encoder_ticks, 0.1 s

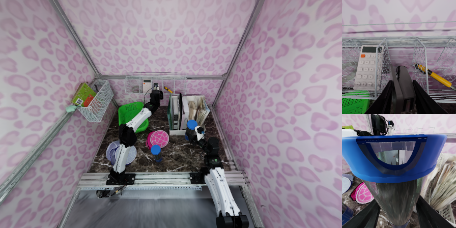R joints 1 29 21 1 -31 -3, 255 -210 243, 84 53 -11, 53 -85 -1, 62. L joints -30 135 132 -2 -32 -2, 625 48 320, 100 4 -9, 4 -100 -2, 39. Camera -110 -68 885, 64 0 -77, -1 -100 -1
2064,2373,2291,2055,1701,2011,62,1706,3584,3547,2021,1685,2029,39

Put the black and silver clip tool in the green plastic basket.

2064,2373,2291,2055,1701,2011,21,1684,3514,3499,2026,1659,2041,0
